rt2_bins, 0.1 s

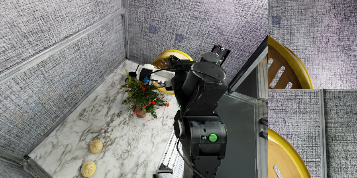R 156 15 447, 70 71 -2, -3 0 -100, 9. L 151 65 603, 56 -83 0, -4 -3 100, 7. Camera 82 435 864, 33 -57 -75, -87 -50 0

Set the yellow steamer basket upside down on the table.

0 128 128 128 128 128 128 255 128 128 128 128 127 128 255
